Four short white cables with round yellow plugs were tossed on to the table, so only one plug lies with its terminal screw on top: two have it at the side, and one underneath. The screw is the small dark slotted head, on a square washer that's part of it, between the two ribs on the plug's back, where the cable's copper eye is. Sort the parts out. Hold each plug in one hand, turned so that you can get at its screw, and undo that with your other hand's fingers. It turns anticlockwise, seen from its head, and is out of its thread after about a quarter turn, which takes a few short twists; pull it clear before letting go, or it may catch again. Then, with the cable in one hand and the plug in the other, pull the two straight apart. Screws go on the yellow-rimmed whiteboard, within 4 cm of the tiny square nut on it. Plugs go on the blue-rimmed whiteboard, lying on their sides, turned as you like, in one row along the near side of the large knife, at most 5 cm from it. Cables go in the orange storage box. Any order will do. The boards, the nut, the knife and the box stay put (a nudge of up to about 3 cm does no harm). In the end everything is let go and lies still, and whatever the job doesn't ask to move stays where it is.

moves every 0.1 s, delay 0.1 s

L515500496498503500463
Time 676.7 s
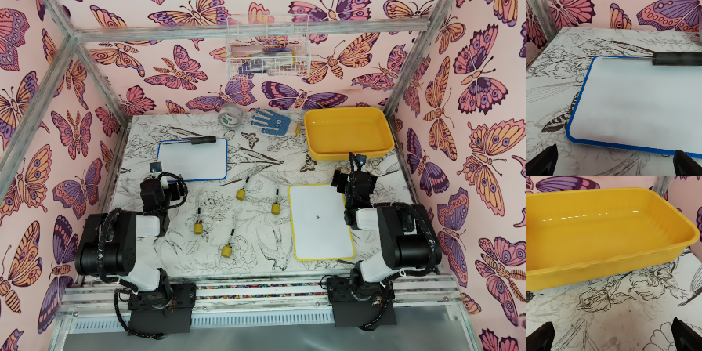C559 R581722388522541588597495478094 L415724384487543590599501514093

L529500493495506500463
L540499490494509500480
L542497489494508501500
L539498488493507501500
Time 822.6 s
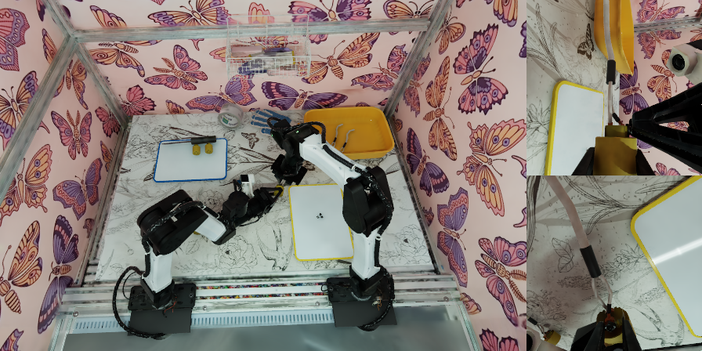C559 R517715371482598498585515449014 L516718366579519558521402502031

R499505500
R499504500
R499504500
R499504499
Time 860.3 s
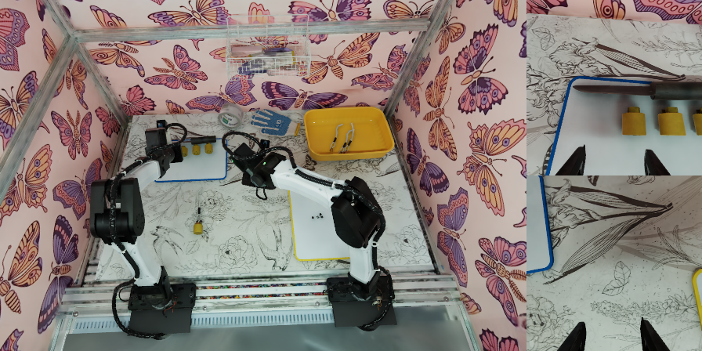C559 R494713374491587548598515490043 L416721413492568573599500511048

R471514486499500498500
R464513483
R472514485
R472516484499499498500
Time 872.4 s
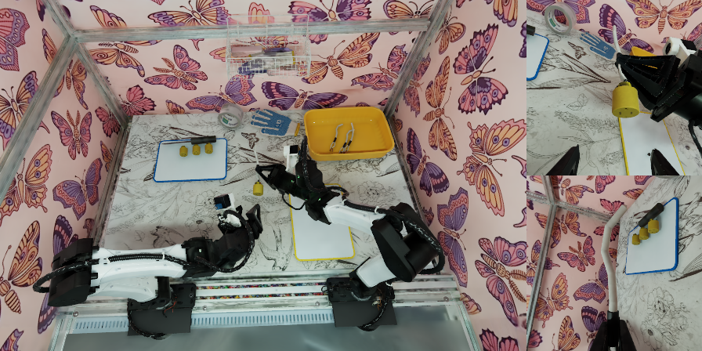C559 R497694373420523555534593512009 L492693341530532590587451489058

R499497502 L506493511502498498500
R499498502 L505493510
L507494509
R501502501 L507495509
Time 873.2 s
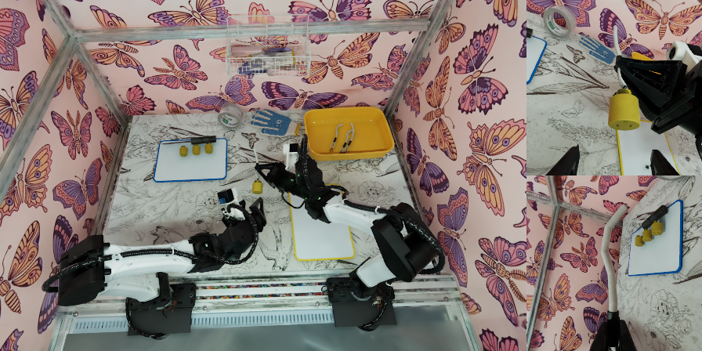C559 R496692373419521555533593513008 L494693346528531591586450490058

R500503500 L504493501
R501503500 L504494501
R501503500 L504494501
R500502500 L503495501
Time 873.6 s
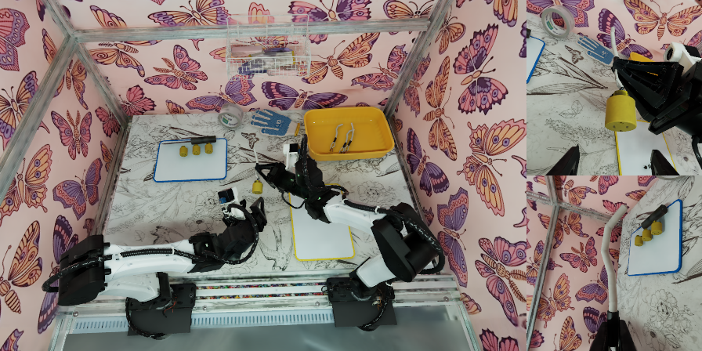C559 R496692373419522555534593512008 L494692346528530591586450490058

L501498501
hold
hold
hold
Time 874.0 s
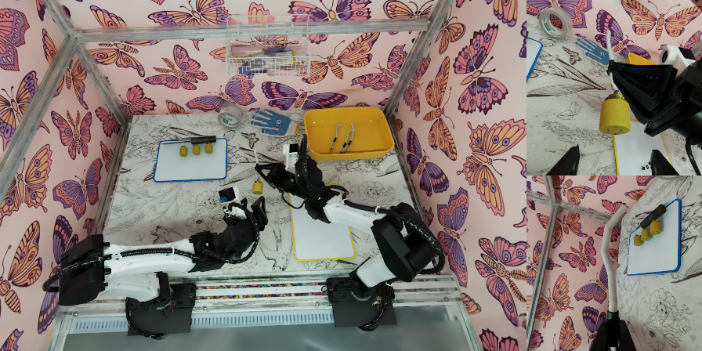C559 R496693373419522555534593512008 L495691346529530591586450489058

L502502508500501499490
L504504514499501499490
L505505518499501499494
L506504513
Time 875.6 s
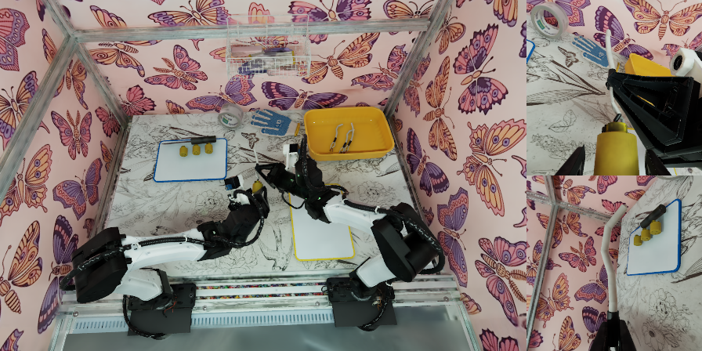C559 R496693373419522555534593512008 L497695356530531590586449489048

hold
hold
hold
L500500500499500500460
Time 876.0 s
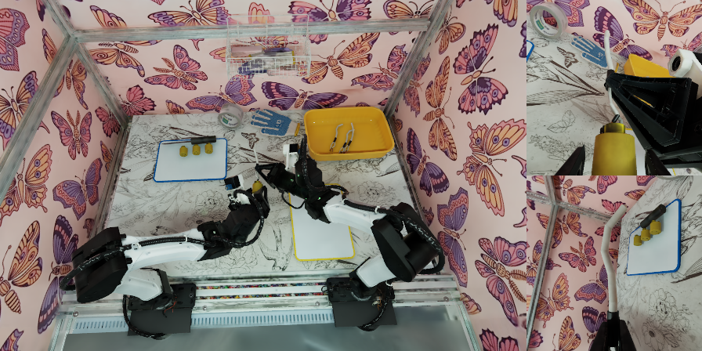C559 R496693373419522555534593512008 L498694356530531590585449489048

L500500500499500500460
L500500500499500500470
L500500499499500500470
L501500499499500500470
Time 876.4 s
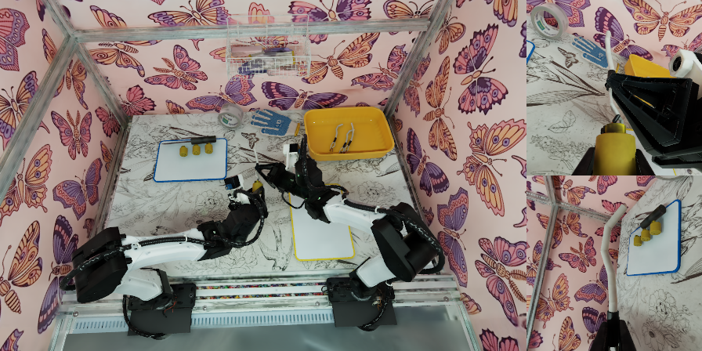C559 R496692373420522555534593512008 L497694356529531591586449490031

hold
hold
hold
hold
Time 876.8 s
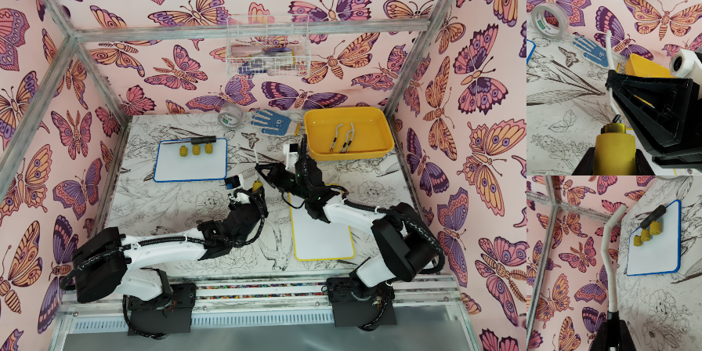C559 R496692373420522555534593512008 L497694356529531590586449490031

R500501500500500500518
R500501500500500500518
R500501500500500500515
hold
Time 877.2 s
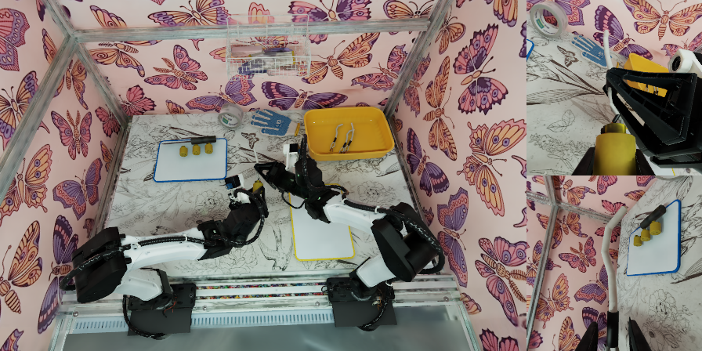C559 R496693373420522555534593512025 L498694356530532590585449490031

L498501501
L498501501
R513498492498501499500
R526496484497502498500
R525496484497502498500
R528501484492503495489
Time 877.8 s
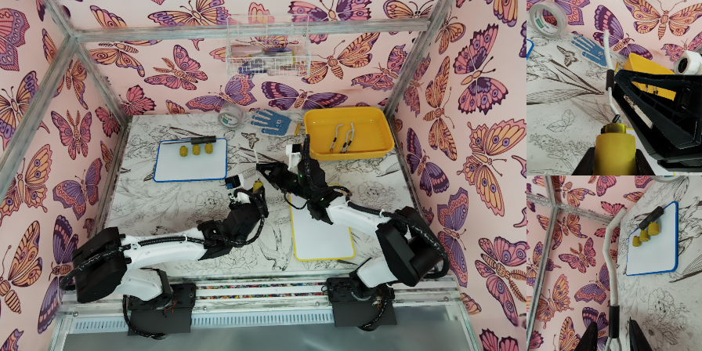C559 R501689371421522557534593512025 L498694356530532590585449490031

R526510486486503492489
R527517487482504489493 L501504499503501508490
R525514488482505489500 L503506499505502515490
R521510490482505489500 L503508500507502522490
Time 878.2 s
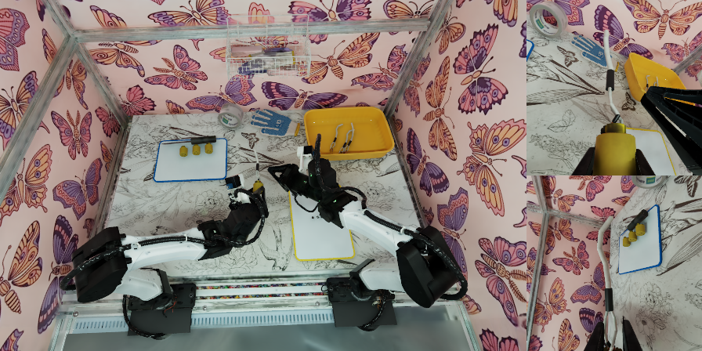C559 R508690369425533557541591501014 L498696357529532590588453489030

R522511491482506489500 L504505500508502525490
R524512492481507489500 L505501500510503525490
R526512491481508489500 L505499501510503526490
R526512490481508489500 L504500501510502526490
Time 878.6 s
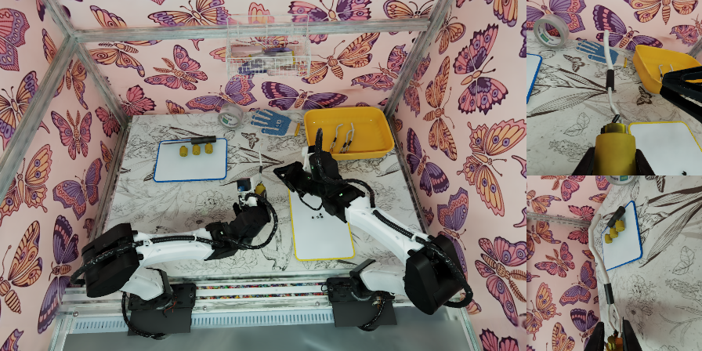C559 R512691368431548554549586486014 L499699356524533591596477483030

R526510489482508489500 L505500501511502527490
R526510489482508489500 L505499501511502526490
R525510489482508489500 L505499500511502526490
R524511489482509489500 L505498501511502526490
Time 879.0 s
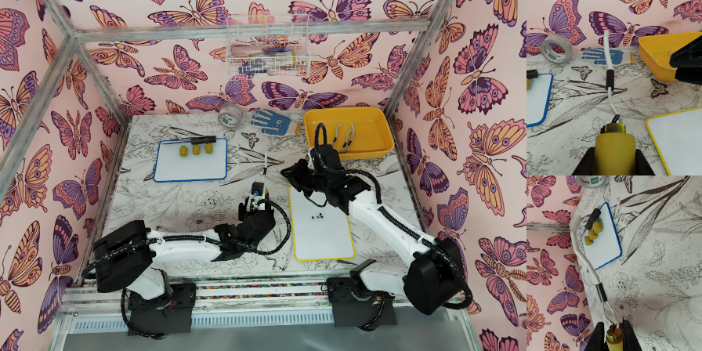C559 R518691367439561551556578473014 L501702356519532593597506478030

R523514489481509489500 L505497501511502526490
R520516488480509488500 L505498501511502526490
R517515488480509488500 L505498501511502525490
R513513487481509488500 L506498501511502525490
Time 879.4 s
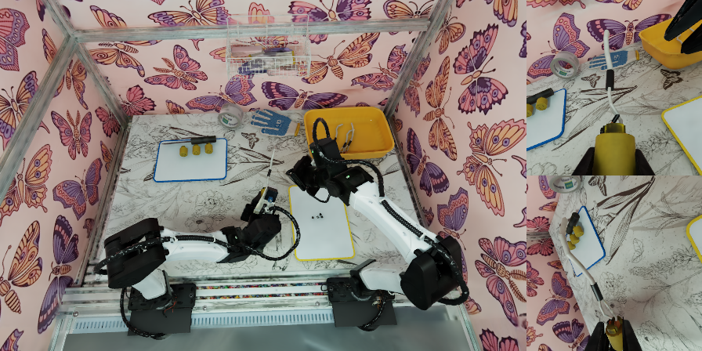C559 R522692366448573545560568459014 L503705356515529595591533476030

R510513486481509488500 L506497500511502525490
R507512484481509488500 L506497500510502525490
R505512484481509488500 L507497500510502525490
R505512484481509487500 L507497501510502525490
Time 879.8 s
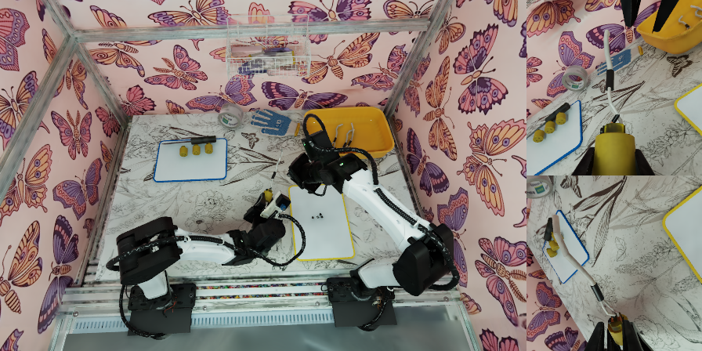C559 R521693365458583537563556446014 L504707356511525596578558476030

R505511483481509487500 L507498500511502525490
R505511483481509487500 L506498500511502525490
R506511482481509487500 L506498499511502524490
R507511481481509486500 L506498499510502524490
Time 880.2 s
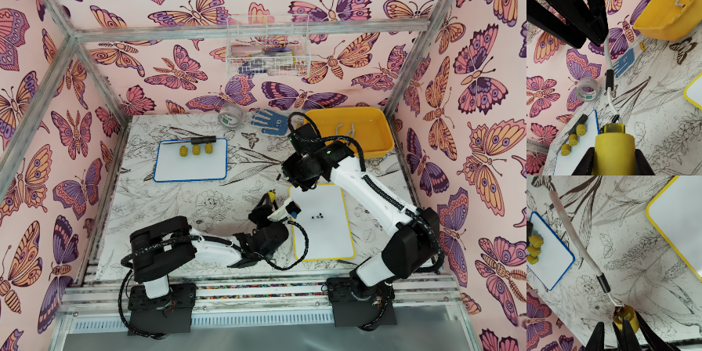C559 R519694364467591527564542436014 L506709356509519598558578479030

R507511481481509486500 L505500499510502525490
R508510480481509486500 L505501498510502525490
R508510480481509486500 L505501498510502525490
R509512480483509486500 L504501498510503525490
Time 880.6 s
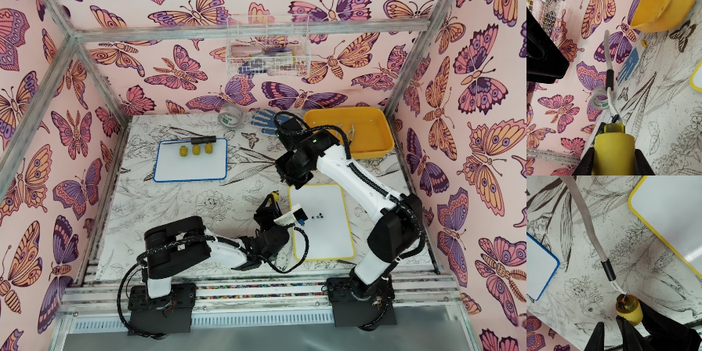C559 R517695363476596515563527427014 L509711356509513599535592485030

R509515480484508487500 L504501498509503525490
R510519481486507488500 L504501497509503525490
R510520483488506489500 L503502497509502523490
R510517485490505491500 L502501496507502518490
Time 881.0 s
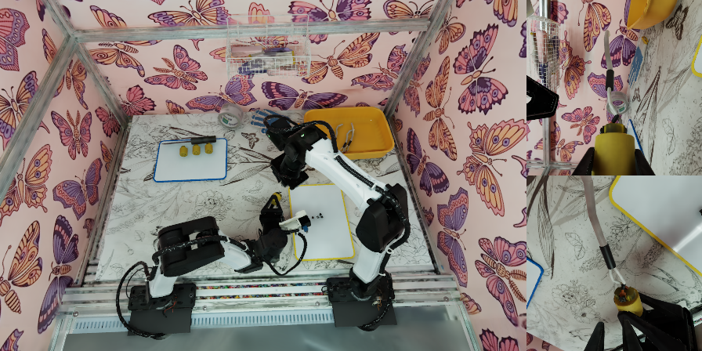C559 R516700362483598507560515422014 L510713357509508599510599491030

R509514487493504492500 L501500497506502514490
R509513487494503493500 L500498497505501510490
R509515487494502493500 L501499497504501508490
R509518487494502493500 L501502497503501508490
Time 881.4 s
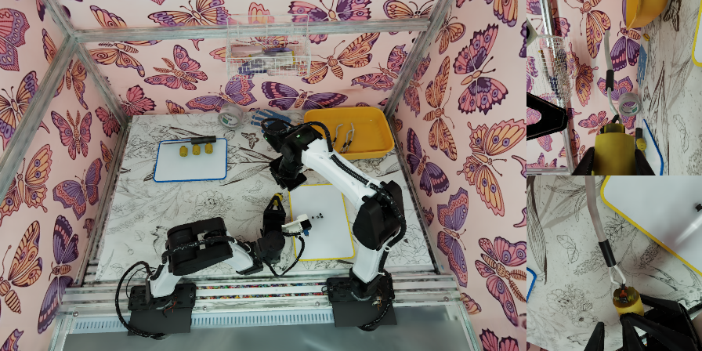C559 R515701361485599505559513421014 L511713357510504599496600496030

R510519488494502493500 L501502496503502508490
R509519488494502493500 L502501497503502508490
R509515489495502493500 L501501497503502505490
R509513489495502494500 L501501497502501503490
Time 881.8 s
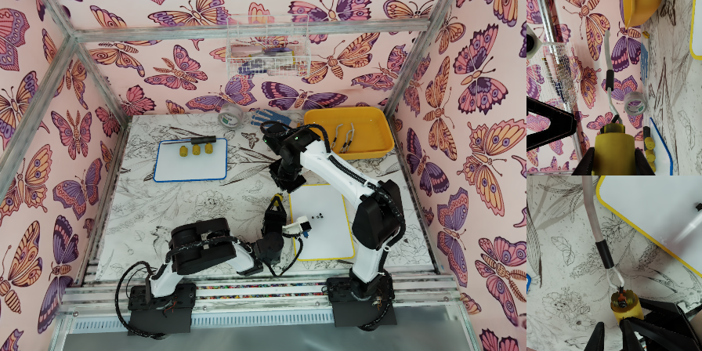C559 R515704361486599504559512420014 L511713356510503599487599499030

R510511489495502494500 L501500497
R510510488495502494500 L501500497
R510509488495502494500 L501500497
R511509488495502493500 L501500497
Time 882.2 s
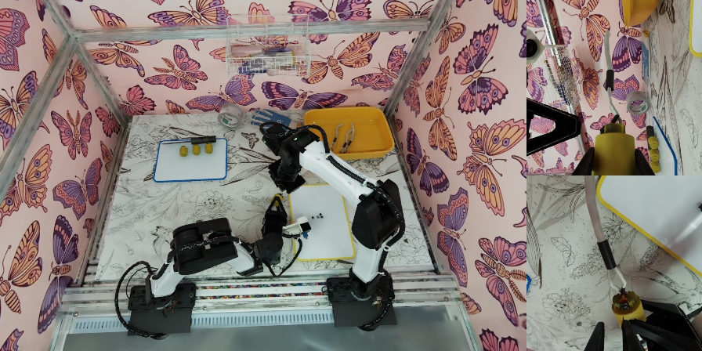C559 R515705361486599504559512420014 L511713356510502599486599499030

R510507489495501494500 L501501497
R508505491496501495500 L500501498
R506503494497500497500 L499502499
R503502496
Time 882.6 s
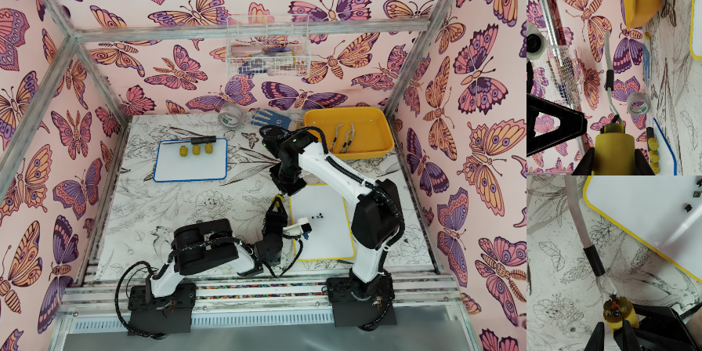C559 R517707358490600501558506419014 L512713356511501599487599500030

R501501498 L499502500
hold
hold
hold
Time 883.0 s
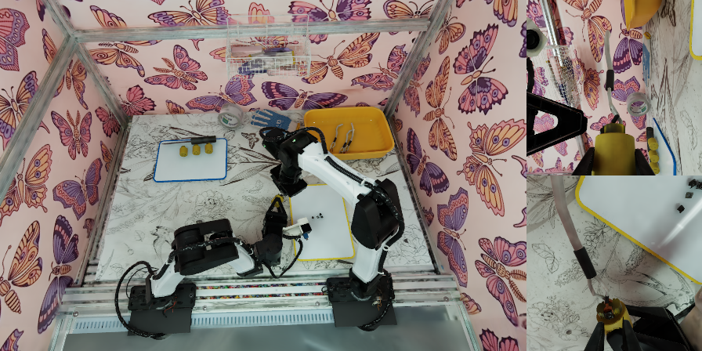C559 R518707358491600500558505419014 L512713356511501599487599500030

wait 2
R498504502
R497506502
R497509503500499499500
R496508504
R496507505
R496507505
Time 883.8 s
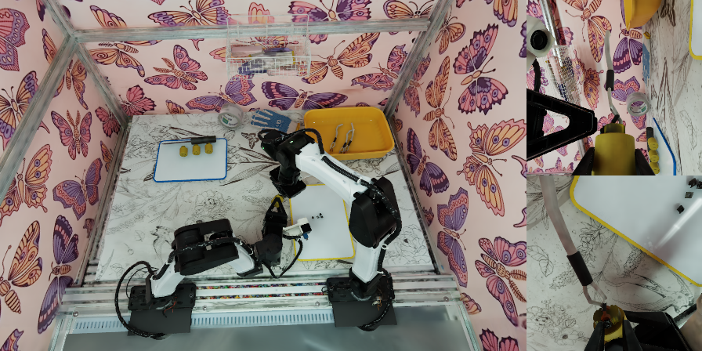C559 R518710358493600498559502419014 L512713356511501599487599500030

R496507504
R496505504
R497503504
R497501504 L500497500
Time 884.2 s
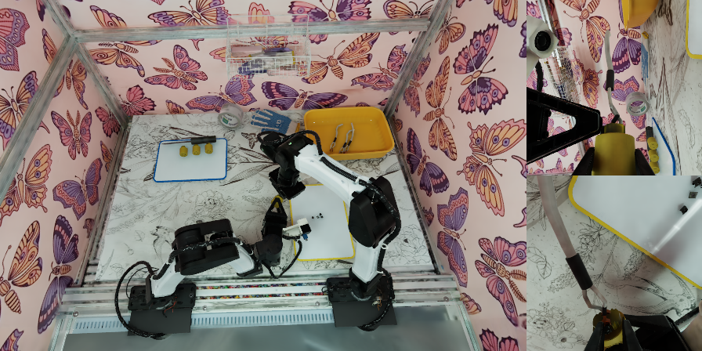C559 R517711358493600498559502419014 L511714356511502599485599500030

R497501504 L500497500
R497501504 L500497500
R497501504 L500497500
R497500504 L501497500
R498500503 L501497500
L500497500
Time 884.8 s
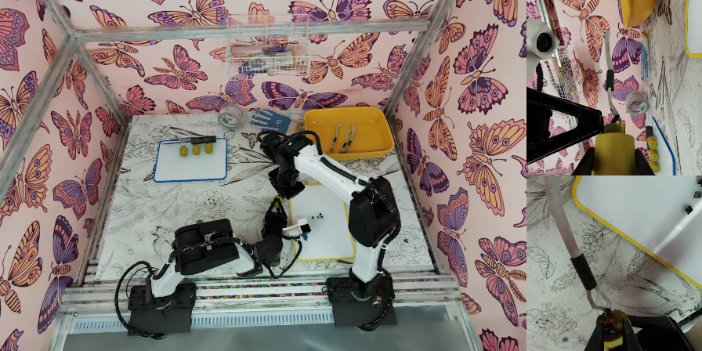C559 R517712359492600499559504419014 L511714356510502599485599499030

L500497500
L500497500
L500497500
L500497500
R501497500 L500498500
R502495500 L500498500
R503494502 L500498500
R504493503 L500498500
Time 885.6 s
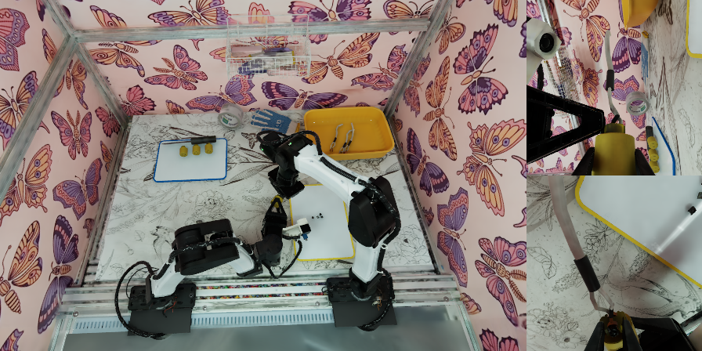C559 R517712359492600500559504419014 L511714356510502599486599500030

R503495503
R501497503
R500499502
R499501501
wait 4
R500501501500500500486
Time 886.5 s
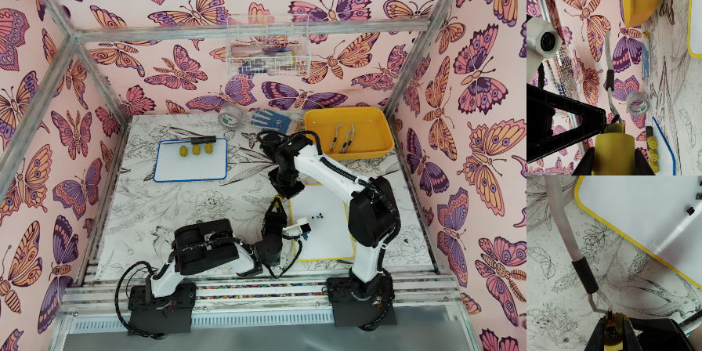C559 R517712359493600500559504420014 L511714356510502599486599500030

R500501500500500500486
R500501499500500500493
R500501500500500500493
R500500500500500500493
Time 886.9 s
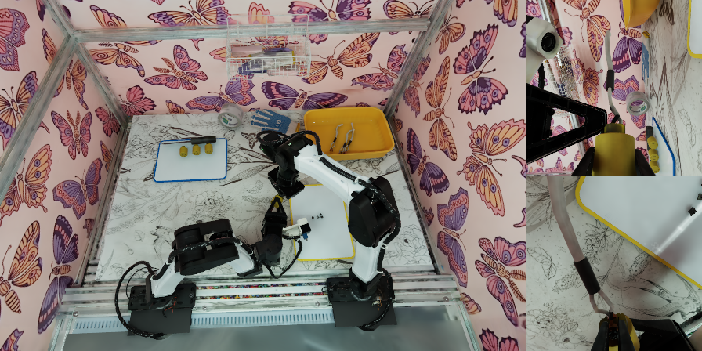C559 R517712359492600500559505420007 L511714356510502599486599500030

R500500500500493500493
R500500500501485500493
R499500500502478500493
R499500500502475500493
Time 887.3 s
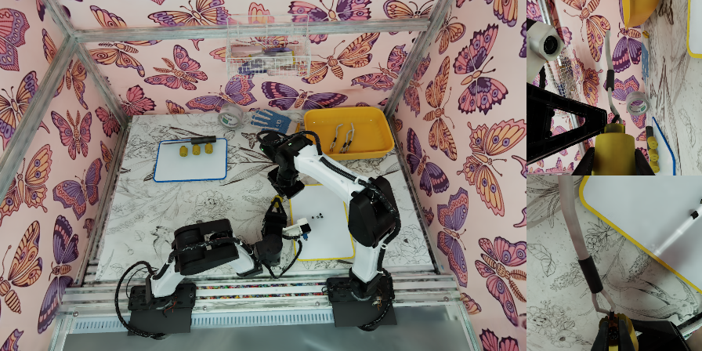C559 R517712359492600500567505426007 L511714356510502599486599500030

R499500501502474500493
R499500501502473499493
R498500500502472499493
R498500500502472499493
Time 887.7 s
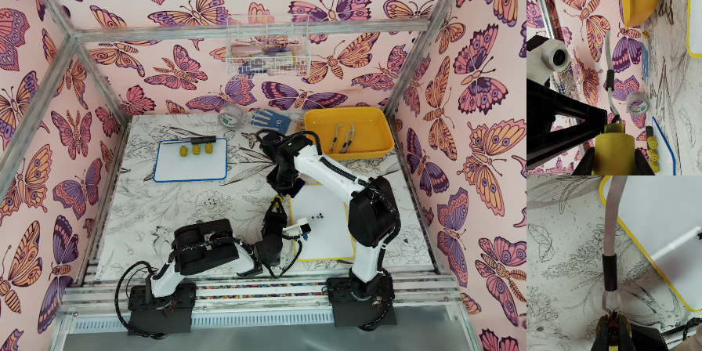C559 R516712359492600501583507444007 L511714356510502599486599500030

R499499501502472499493
R499499501502472499493
R498499501502472499493
R498499501502472499493
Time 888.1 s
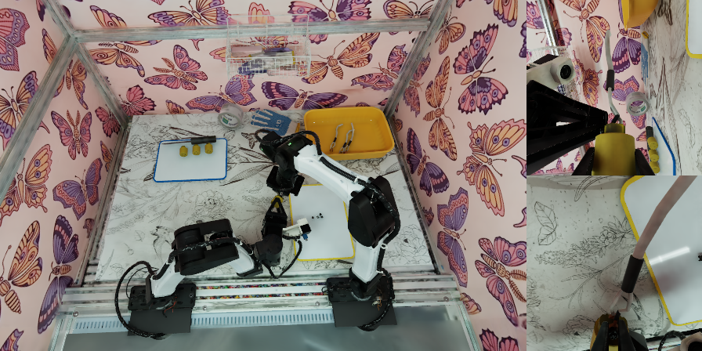C559 R516712360492600501594508467007 L512714356511502599485599500030

R498499501501479499493
R499499500500486499493
R499499500500491499493
R500499500500494499493
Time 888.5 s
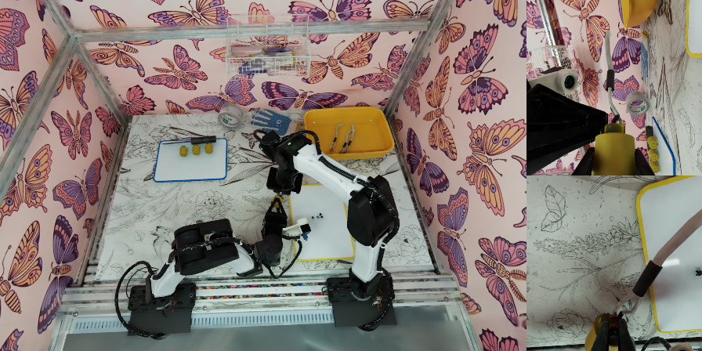C559 R516712360491600500598509481007 L511714356510502599485599499030

R500499500500495499514
R500499500500496499508
R500499499500497499505
R498498499 L501499500
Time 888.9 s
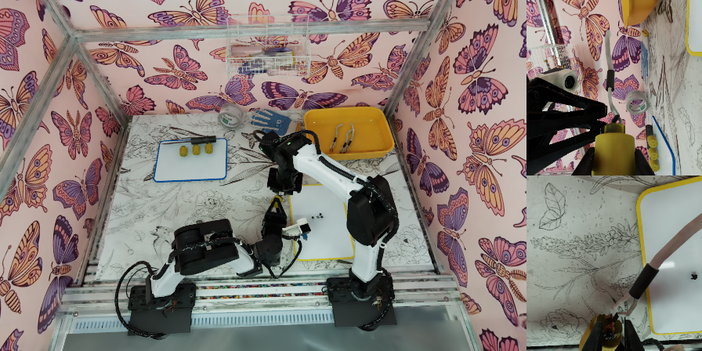C559 R516712360493600501599507485015 L511714356510502599485599499030

R499499499
R499499499
hold
R499492499
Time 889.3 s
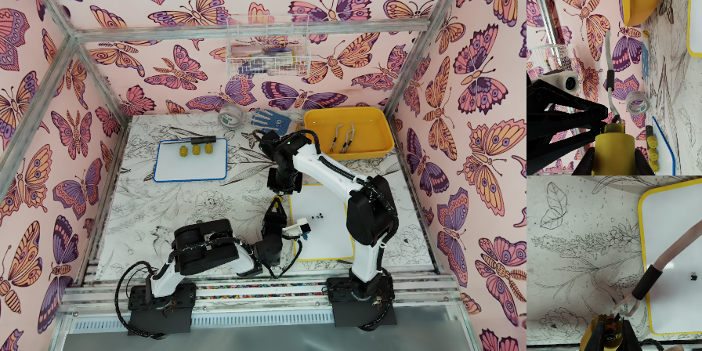C559 R516712360493600501599507486015 L511714356510502599486599500030

R500485499
R502484497
R505484495 L501503500
R505489495498524501500 L501506500499501503490
